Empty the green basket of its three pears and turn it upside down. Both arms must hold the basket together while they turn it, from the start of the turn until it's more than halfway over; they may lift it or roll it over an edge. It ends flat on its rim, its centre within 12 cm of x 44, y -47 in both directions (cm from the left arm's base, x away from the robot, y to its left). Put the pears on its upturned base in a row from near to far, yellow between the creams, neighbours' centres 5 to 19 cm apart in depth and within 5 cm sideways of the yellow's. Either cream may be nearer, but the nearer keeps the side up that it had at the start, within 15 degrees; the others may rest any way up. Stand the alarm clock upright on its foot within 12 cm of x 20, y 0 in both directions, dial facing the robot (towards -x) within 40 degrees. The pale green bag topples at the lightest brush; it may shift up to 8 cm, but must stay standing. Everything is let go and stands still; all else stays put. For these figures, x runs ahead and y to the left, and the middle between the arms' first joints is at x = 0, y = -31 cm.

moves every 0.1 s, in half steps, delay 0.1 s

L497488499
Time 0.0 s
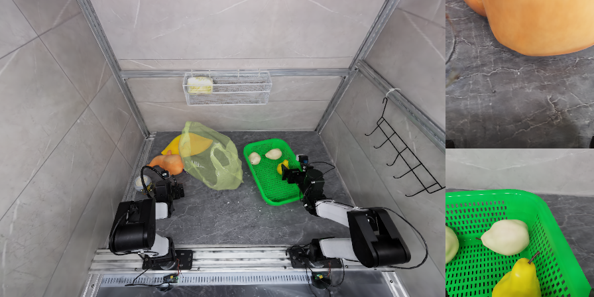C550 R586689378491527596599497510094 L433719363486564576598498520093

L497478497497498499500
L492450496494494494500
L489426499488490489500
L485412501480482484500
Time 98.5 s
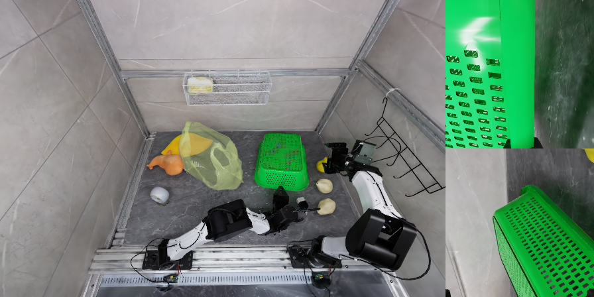C550 R621671378496563577505577437090 L573707354525516596509598482013

R514484441489510460500 L502522506505498509490
R516480446489510460500 L502520506505498503490
R513482445489510460500 L502522506505498503490
R515476457494506464500 L502520506
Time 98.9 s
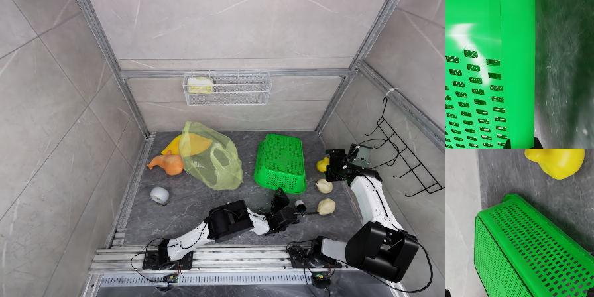C550 R620675369509573568507568427090 L572710354524516596497599485013

R518476465495506466500 L502518506503496497490
R518476471495504468500 L502518506
R515476476498504469500 L502518506501496496490
R516474478501502472500 L502518506
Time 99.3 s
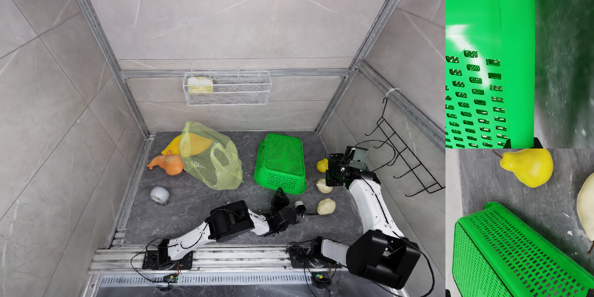C550 R621677365515576563508562422090 L573710354524515596495599486013

R516470480502502474500 L501518504501496496490
R515468482502502474500 L501520504
R514468485502502474500 L499520504
R512468485504500475500 L499518504499498496490
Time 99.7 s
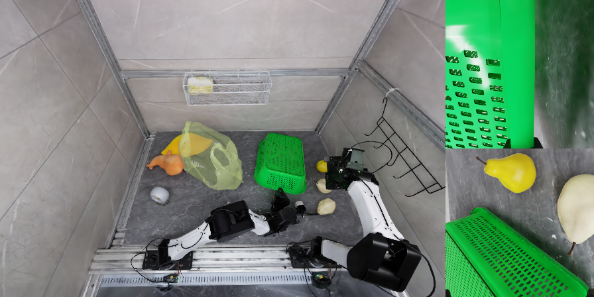C550 R621679362520579558508558419090 L573711354524514596495599486013

R514464491507500477500 L497514503
R515462495508498480500 L496510501
R513458500510496480500 L496510501
R513458502511494482500 L496508501
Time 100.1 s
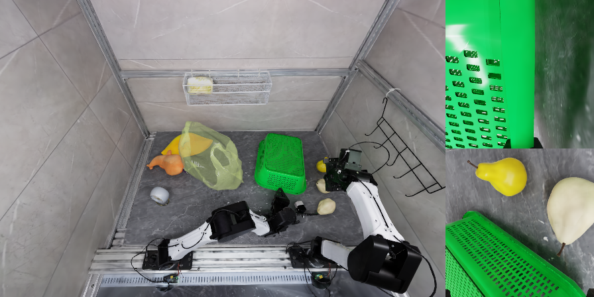C550 R621680360523580556507556417090 L573712354524514596497599486013

R512458504511494482500 L496508501
R512458504511494482500 L498508501
R510460505511494484500 L496506501
R508468506508494487500 L498506501
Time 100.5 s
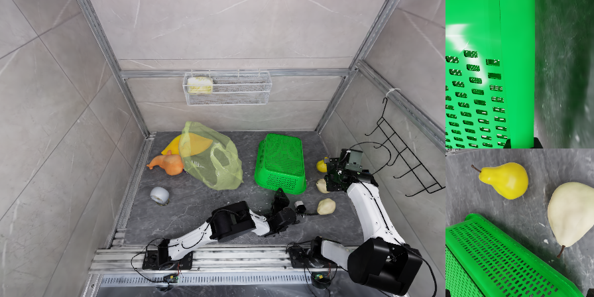C550 R622677359526578557510557418090 L573712354524514596498599486013

R505478509508494491500 L498506501
R504486511504496494500 L498506501
R501488510 L498506501
R501490508 L498506501
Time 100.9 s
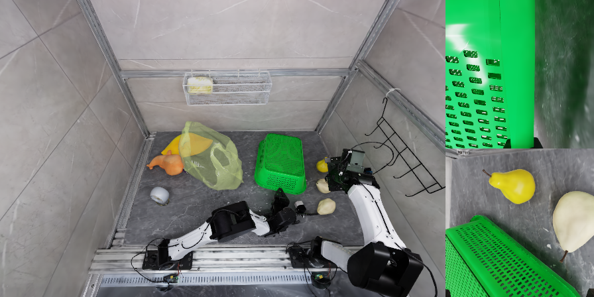C550 R623675360528576559514558420090 L573712354524514596498599486013

R500494506 L498506501
R499498504 L498506501
L498504501
L498504501
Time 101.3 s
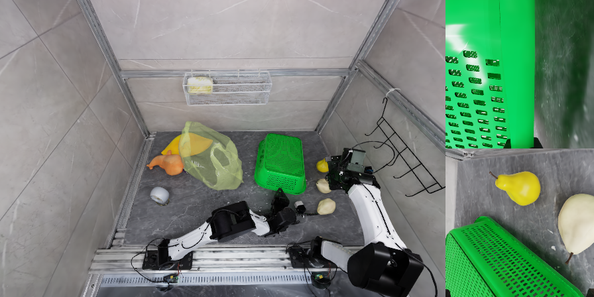C550 R623674360528574561515559421090 L573712354524515596497599486013

hold
hold
hold
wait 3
R500528494489510493500 L498502501494500502540
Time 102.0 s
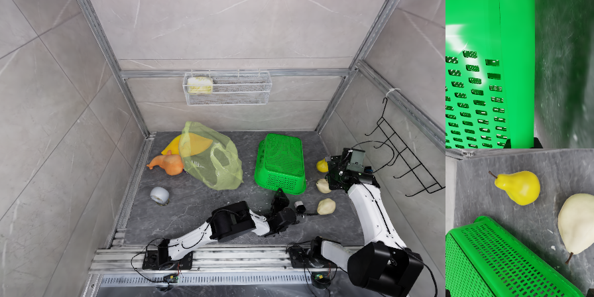C550 R623675361528575560515559420090 L573712354524515596497599486013

R501558489478518486500 L498504501489500504540
R504584488468526479500 L501496502483500499540
R513604481462532475500 L506486498480500496517
R520582477471528478500 L505488496482502498512
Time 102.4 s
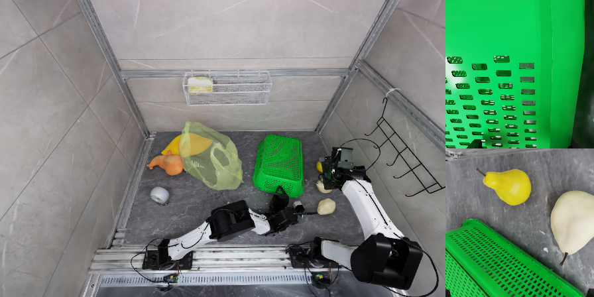C550 R620683362537579549513548413090 L572714355521521595492598480064

R523578473473530477500 L505494490478502499500
R523576475473532475500 L504494486477504499500
R518578479473528475500 L502490468475504502500
R515570476474524479500 L499488452475506502500
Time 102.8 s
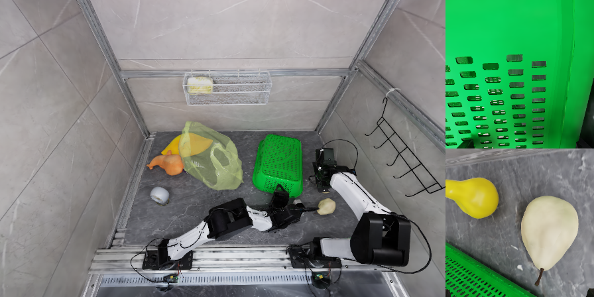C550 R621696362549581533507534406090 L571715355518531593490595470067

R519536475486518484500 L499478439482506498500
R519516475492514488500 L499472435487506494500
R515510476493508492500 L496462419492512490500
R511512477492506494500 L491450410496518487500
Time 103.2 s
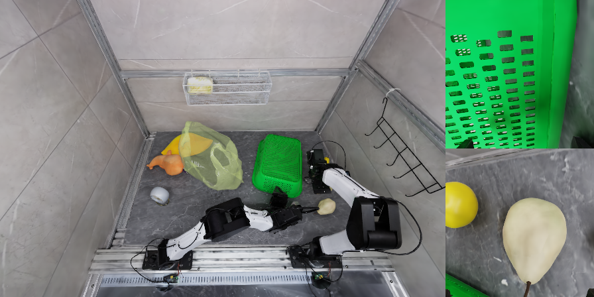C550 R622698361555579528503531405090 L566715348516538591484592464067

R509514478492504494500 L483436411497528484500
R508514478492504494500 L483422417495536479500
R508514478491502497500 L497418440497532473500
R504512482491502499500 L511410450500530468500
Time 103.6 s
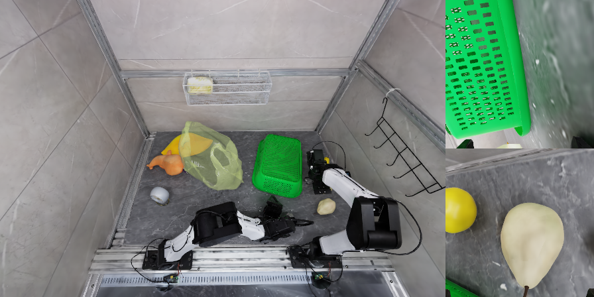C550 R623699360557578526502530405090 L556715338523544587472588462067

R502508487494500500500 L523402454502530463500
R501508489 L522394453502528461500
R501506491 L525390456503526459500
R501502496 L535392467503520459500
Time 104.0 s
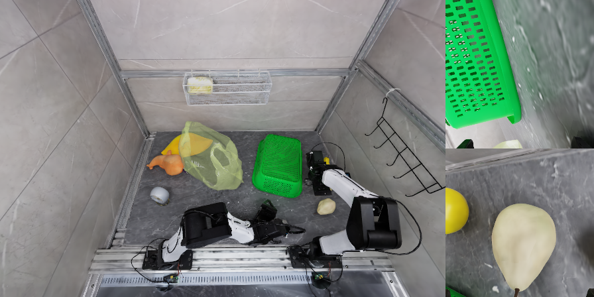C550 R623700359557579524502528404090 L552713333532547583467587463067

L535400471503518459500
L533408472504516461500
L528410471502516463500
L530406471504516463500
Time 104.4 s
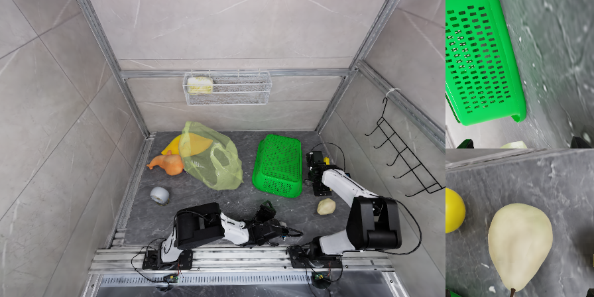C550 R623700359557579524502528404090 L551712331537547580466587464067

L531404473504514461500
L530404471504514461500
L532408475504512461500
L533410478504510461500
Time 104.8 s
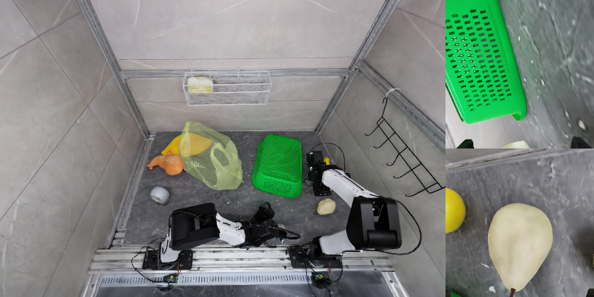C550 R623700359557579524502528404090 L550710329540547578465587466067

L536412482502508461500
L537414483502508461500
L535414484502506463500
L535416484504506463500
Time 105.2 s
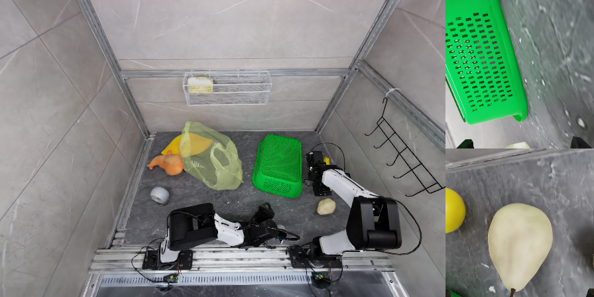C550 R623700359557579524502528404091 L550709328542547578465587466067

L532422487503504465500
L525442494503502472500
L515466499502500480500
L509484501500500487500
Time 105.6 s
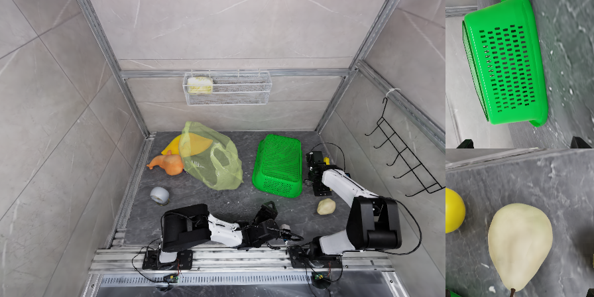C550 R623700359557579524502528404091 L554700327549540577476592468067

L504494501500500494500
hold
hold
hold
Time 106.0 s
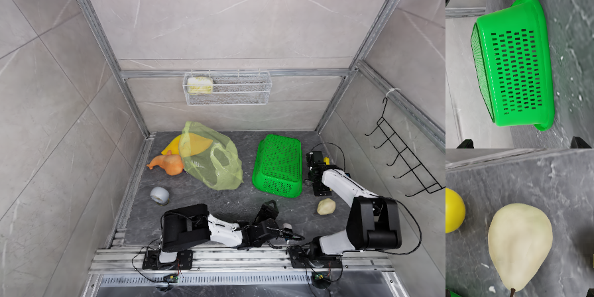C550 R623700359557579524502528404091 L555699327551538577479592468067

L498504501
hold
R514522510
R529548518
R539566523
R539570521
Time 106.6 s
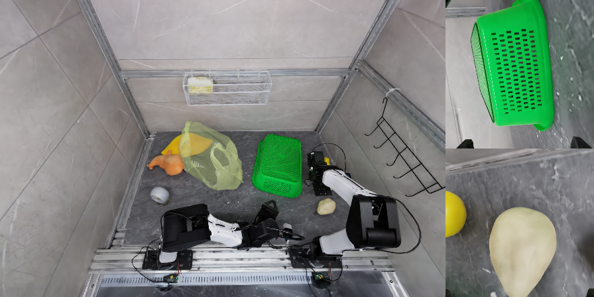C550 R627705359557579523501527404091 L555699327551538577479592468067

R532554525
R524536528506496500500
R521530525506498500500
R517530520
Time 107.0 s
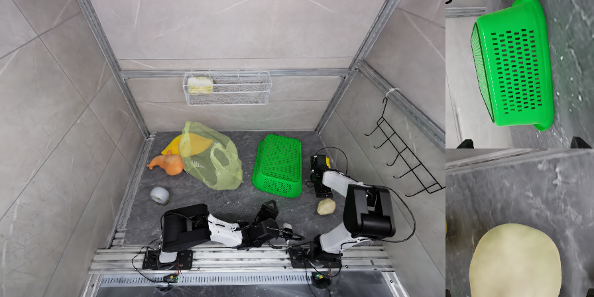C550 R631711362557579523502527404091 L555699327551538577479592468067

R515530514
R514528510
R513528508
R513526506
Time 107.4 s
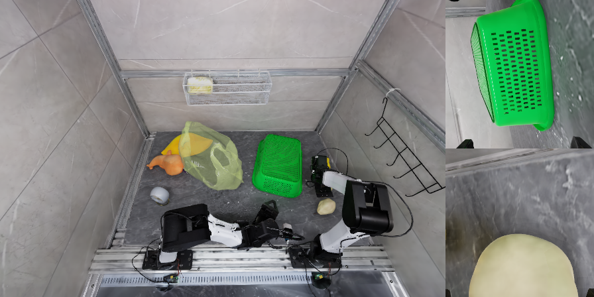C550 R633714364557578524502528404091 L555699327551538577479592468067

R511526507
R510524505
R506520504
R504516501
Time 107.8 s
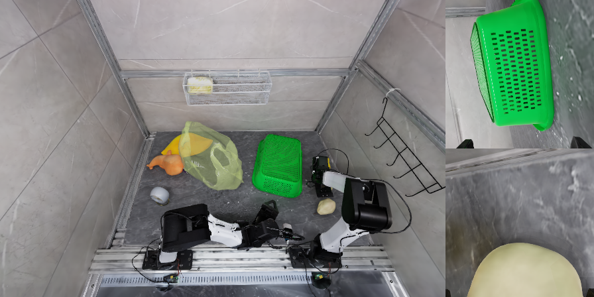C550 R635716365557578524502528404091 L554699327551538577479592468067

R502514499
R501514497
R501514497
R501514497
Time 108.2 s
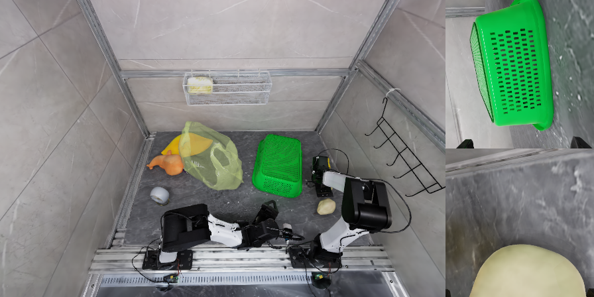C550 R635716365557578525502529404091 L554699327550539577478592468067

R501514497
R502508499
hold
hold
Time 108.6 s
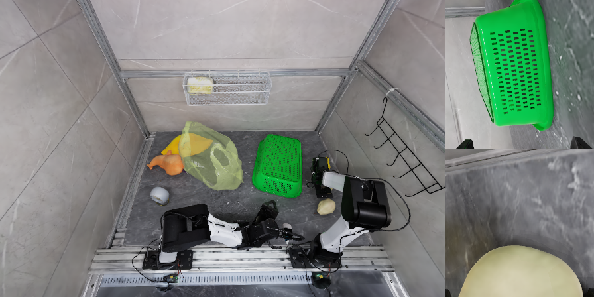C550 R635718364557579524502528404091 L554699327550539577478592468067

hold
R500500500500500500495
R500500500498500501495
R500500500498500501492
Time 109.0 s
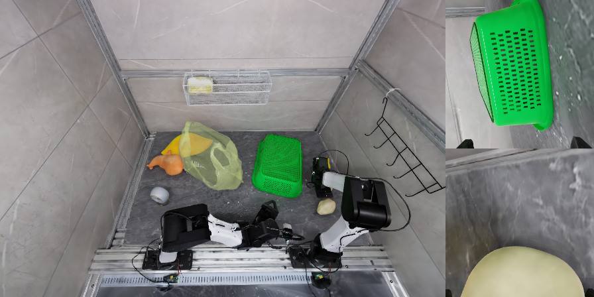C550 R635718365557579524502528404086 L554699327550539577478592468067

R500500500500500500492
R500498500500500500492
R500498500499500498492
R500498500500500500492
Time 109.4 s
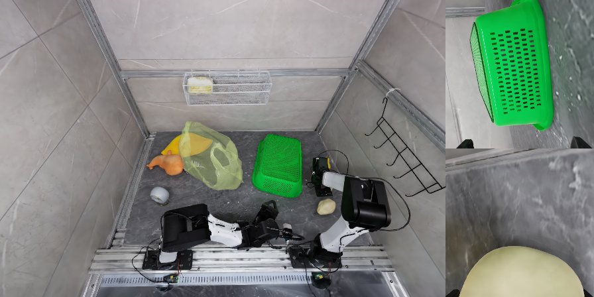C550 R635718364557579524502528404075 L554699327550539577478592468067

R500498500500500500492
R500498500500500500492
R500498500500500500492
R500498500500500500492
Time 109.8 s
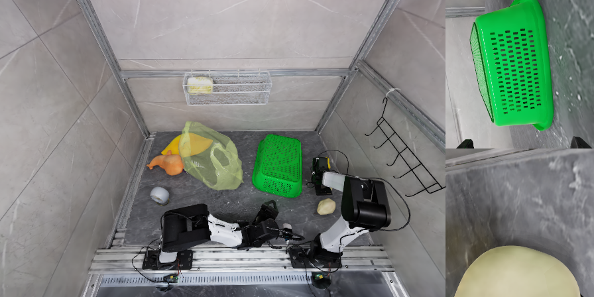C550 R635718364557579524502528404064 L554699327550539577478592468067

R500498500500500500492
R500498500500500500492
R500498500500500500495
R500498500500500500506
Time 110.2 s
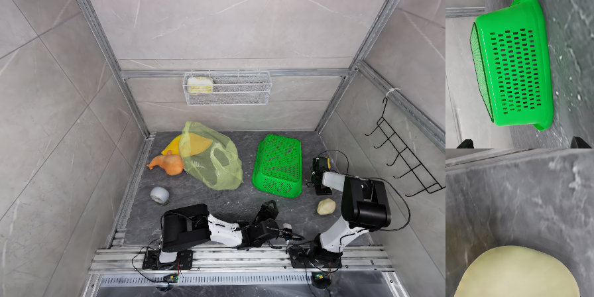C550 R635718364557579524502528404063 L554699327550539577478592468067

hold
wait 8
R497486505
R495476510
R487444519502496499500
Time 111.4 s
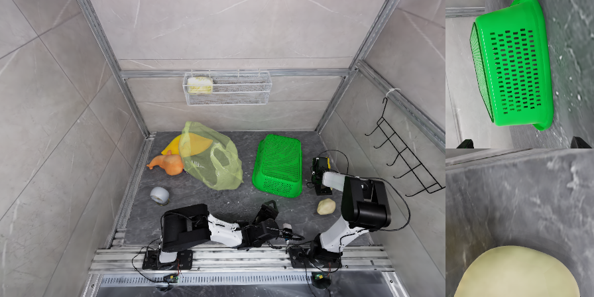C550 R635717364556579523502527404063 L554699327550539577478592468067

R480416528
R471386533502490499500
R462372536502484499500
R455382534497480499500
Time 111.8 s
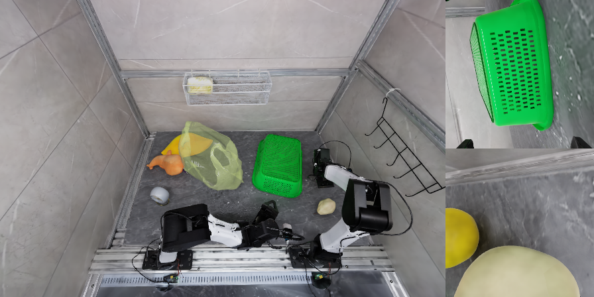C550 R632701372556578529506531405063 L554699327550539577478592468067

R448398534492478501500
R440436541489478499500
R438464546489478499500
R439498546485480501500
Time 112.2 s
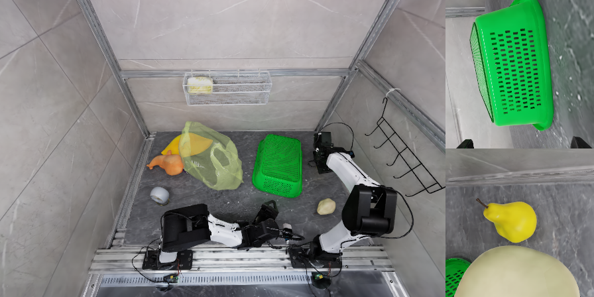C550 R624684381553576537516534407063 L554699327550539577478592468067

R443514549485482501500
R441510558490484501500
R436504566496484499500
R451506548496488501500
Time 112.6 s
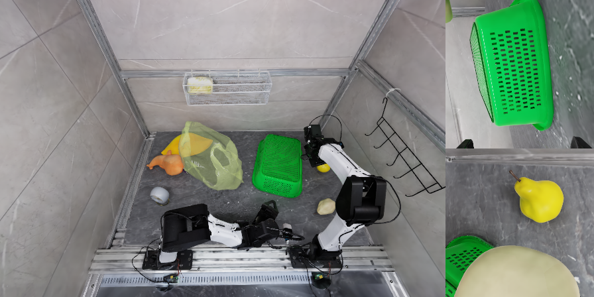C550 R616684390550578538524529408063 L554699327550539577478592468067

R451508548496488499500
R451508550496488499500
R440506567497484499500
R449510549497486499500
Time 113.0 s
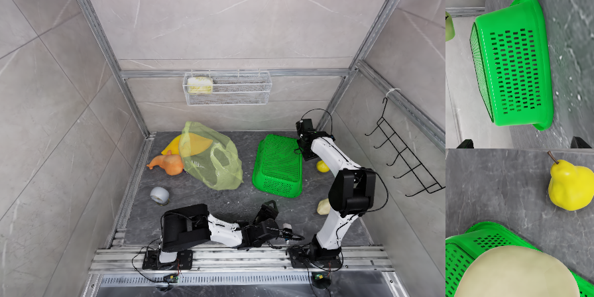C550 R609683399547578541530529409063 L554699327550539577478592468067

R449510549496486499500
R450510553496486499500
R439506569496484501500
R446514548496486499500
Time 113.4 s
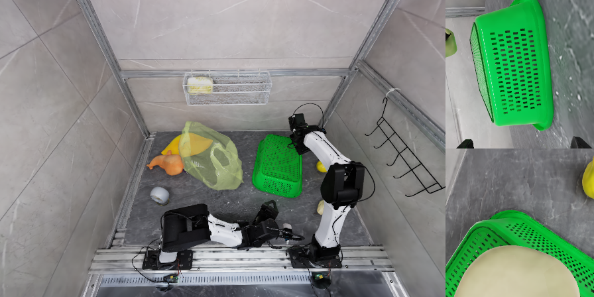C550 R602682408545578544536530412063 L554699327550539577478592468067

R445516544494486500500
R444518546494486500500
R438512565496484499500
R450518546494486500500
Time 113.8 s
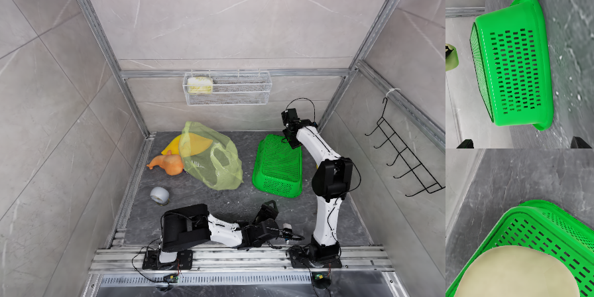C550 R595681417542577548541531414063 L554699327550539577478592468067

R453530535491486499500
R458536527491488499500
R458536533493488498500
R462534525494490500500
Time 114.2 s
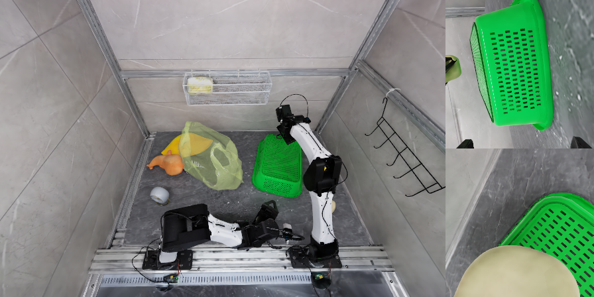C550 R590682423540578549546530416063 L554699327550539577478592468067

R468540517494492500500
R475542508494494500500
R480542509496494499500
R480542509497494499500
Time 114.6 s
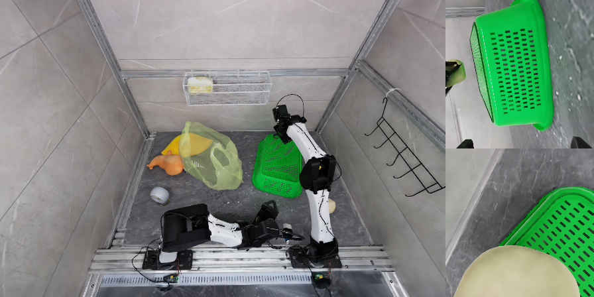C550 R588684425539578549548529417063 L554699327550539577478592468067

R480548511497494499500
R480548509
R480540511
R480536511
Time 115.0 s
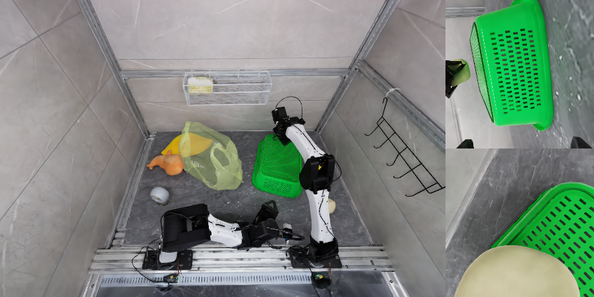C550 R587690425539579548549526417063 L554699327550539577478592468067

R480526511
R480518509
R482516508
R481518506
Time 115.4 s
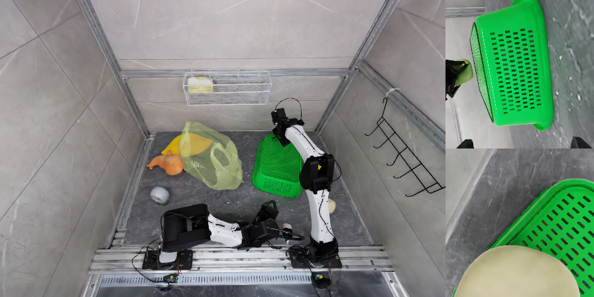C550 R587690425539579548549527417063 L554699327550539577478592468067

R483518506
R485516505
R491514503
R497510503
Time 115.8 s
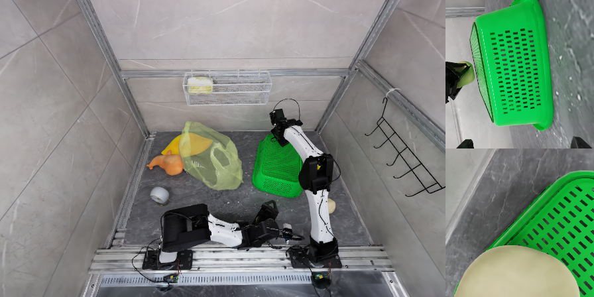C550 R585691426538578550550528418063 L554699327550539577478592468067

R503512501
R502508499
R502508499
R502506499
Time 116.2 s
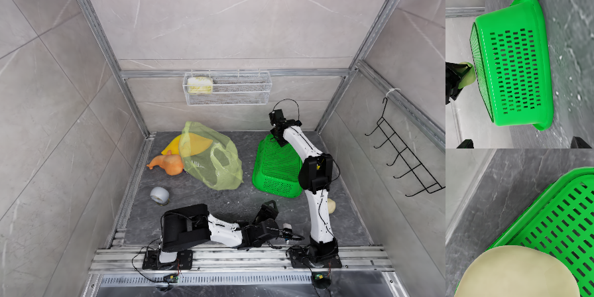C550 R585692426537578550550528418063 L554699327550539577478592468067

hold
hold
hold
hold
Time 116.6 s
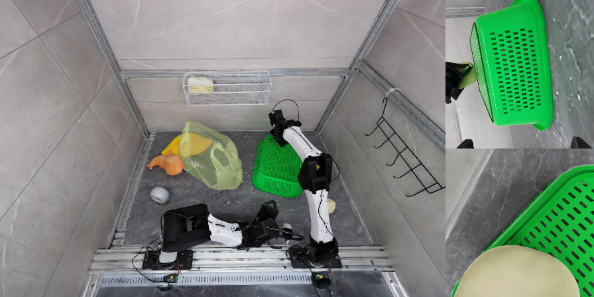C550 R585693426538579549550527418063 L554699327550539577478592468067

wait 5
R502498499500500500528
R502498499500500500528
R500498500500500500517
hold
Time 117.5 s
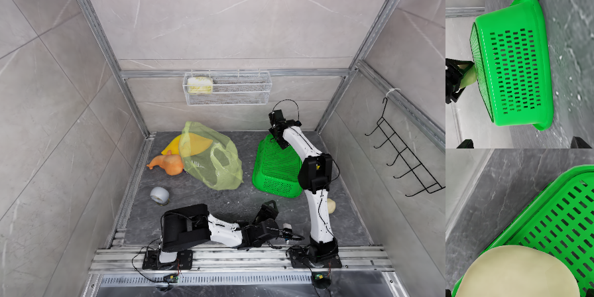C550 R585693426538579549550527418090 L554699327550539577478592468067

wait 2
R496488493
R492480488
R482456470
R473430456
R478408440499496498500
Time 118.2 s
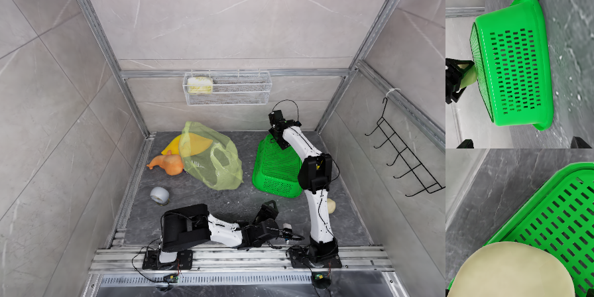C550 R582693423538581546552523417090 L554699327550539577478592468067

R491384429503494495500
R528388427504492492500
R560412427501490489500
R565442442498490488500
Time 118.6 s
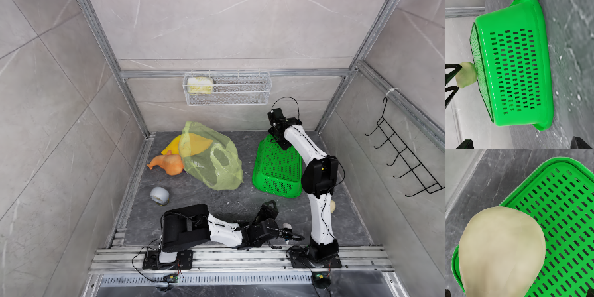C550 R584681412537581546557520420090 L554699327550539577478592468067

R575462458498490488500
R579470465499488490500
R580472461499486490500
R580460461503484491500
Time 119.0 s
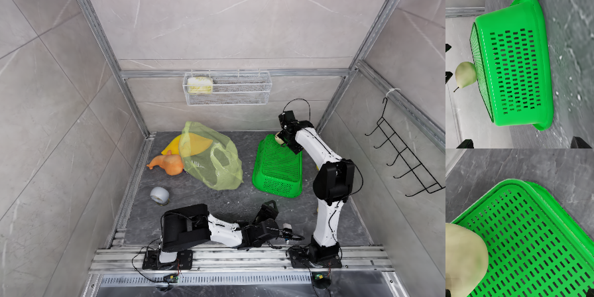C550 R597683404540582541561510421090 L554699327550539577478592468067

R578454463505482490500
R575456466505480490500
R573460467505480490500
R575466466503480491500
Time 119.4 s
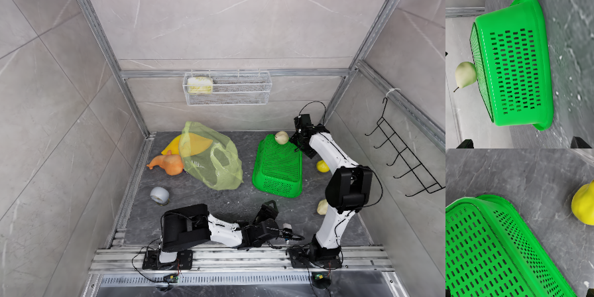C550 R609681398541581542566505425090 L554699327550539577478592468067

R573468465503480491500
R571478466503480489500
R567490467502478487500
R555494475503480489500
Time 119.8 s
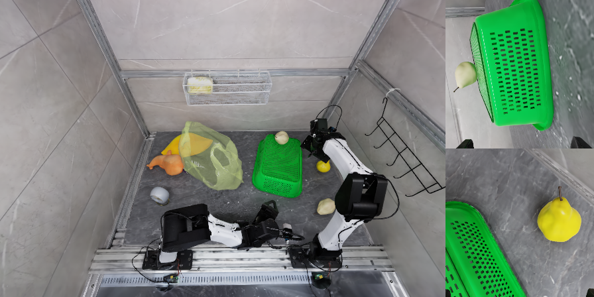C550 R622683390542581541571498430090 L554699327550539577478592468067

R545512485503480489500
R539524491504480488500
R534530493504480488500
R522508501510484492500
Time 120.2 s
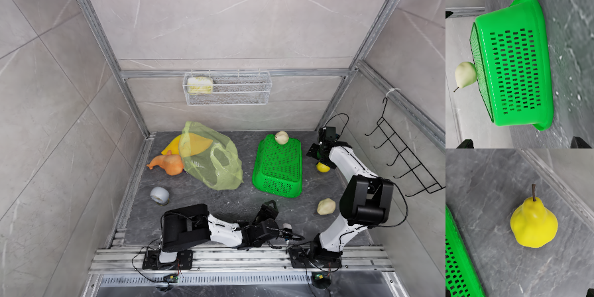C550 R629693385543582538577489437090 L554699327550539577478592468067

R518496511515488493500
R515490514515488493500
R515496508513490494500
R516498505511492494500
